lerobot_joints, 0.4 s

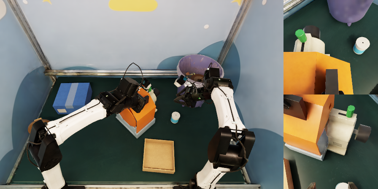R joints -8 97 94 -68 -47 -64, 378 -236 250, 33 69 -65, 90 -44 0, 34. L joints -44 105 95 -29 0 0, 369 -65 240, 55 -55 -63, -72 -70 -1, 12. Camera -133 -43 882, 64 -2 -76, 0 -100 2
{"right_j1.pos": -8.3, "right_j2.pos": 97.2, "right_j3.pos": 94.3, "right_j4.pos": -67.9, "right_j5.pos": -47.1, "right_j6.pos": -63.7, "right_grip.pos": 36, "left_j1.pos": -44.0, "left_j2.pos": 104.9, "left_j3.pos": 95.0, "left_j4.pos": -29.2, "left_j5.pos": 0.5, "left_j6.pos": 0.2, "left_grip.pos": 13}

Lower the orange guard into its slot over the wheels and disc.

{"right_j1.pos": -8.3, "right_j2.pos": 97.2, "right_j3.pos": 94.3, "right_j4.pos": -67.9, "right_j5.pos": -47.1, "right_j6.pos": -63.7, "right_grip.pos": 36, "left_j1.pos": -44.0, "left_j2.pos": 104.1, "left_j3.pos": 92.3, "left_j4.pos": -26.9, "left_j5.pos": 0.1, "left_j6.pos": -0.1, "left_grip.pos": 0}
